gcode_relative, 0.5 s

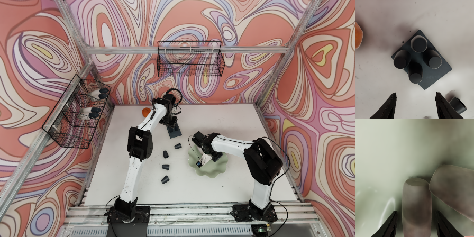R 304 -158 44, 30 -39 -87, 82 58 3, 51. L 487 116 86, 18 -8 -98, -41 -91 0, 54. Camera -119 65 896, 63 0 -78, -1 -100 -1

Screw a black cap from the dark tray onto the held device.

T1 G91 G1 X-0.4 Y-0.4 Z0.3 A-0.2 B0.2 C0.0 S0.0
T2 G91 G1 X6.4 Y-4.6 Z-40.8 A0.2 B3.2 C4.0 S54.4
